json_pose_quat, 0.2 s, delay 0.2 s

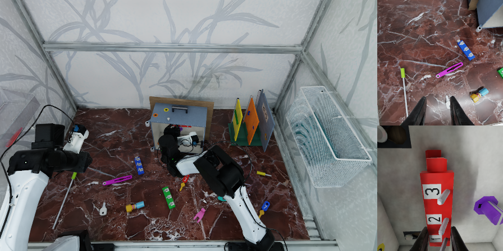R 496 -1 150, 99 -12 -5, -5 -1 -100, 25. L 255 305 239, 53 -9 -85, -18 -98 -1, 31. Camera -151 -43 902, 65 -2 -76, -1 -100 2
{"right": {"position": [0.496, -0.001, 0.150], "rotation": [0.455, -0.483, 0.538, -0.520], "gripper": 0.025}, "left": {"position": [0.255, 0.305, 0.239], "rotation": [0.023, 0.956, -0.089, 0.277], "gripper": 0.031}}

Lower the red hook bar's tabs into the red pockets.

{"right": {"position": [0.502, -0.002, 0.160], "rotation": [0.466, -0.473, 0.536, -0.521], "gripper": 0.000}}
